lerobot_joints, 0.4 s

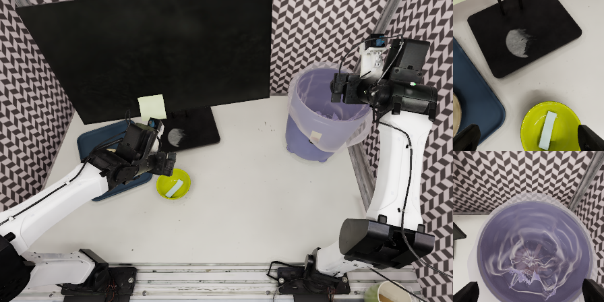R joints -15 87 108 -58 -12 -9, 399 -371 384, 80 0 -60, 0 -100 1, 92. L joints -32 75 57 -33 -13 -12, 320 150 168, 62 -13 -77, -24 -97 -3, 91. Camera -114 -46 861, 55 -1 -84, 0 -100 1
{"right_j1.pos": -15.0, "right_j2.pos": 87.1, "right_j3.pos": 108.1, "right_j4.pos": -58.3, "right_j5.pos": -12.4, "right_j6.pos": -9.0, "right_grip.pos": 100, "left_j1.pos": -32.4, "left_j2.pos": 75.4, "left_j3.pos": 56.9, "left_j4.pos": -33.0, "left_j5.pos": -13.0, "left_j6.pos": -12.4, "left_grip.pos": 99}

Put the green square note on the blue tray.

{"right_j1.pos": -15.0, "right_j2.pos": 87.1, "right_j3.pos": 108.1, "right_j4.pos": -58.3, "right_j5.pos": -12.4, "right_j6.pos": -9.0, "right_grip.pos": 100, "left_j1.pos": -32.4, "left_j2.pos": 71.3, "left_j3.pos": 49.9, "left_j4.pos": -8.7, "left_j5.pos": -24.2, "left_j6.pos": -16.6, "left_grip.pos": 100}
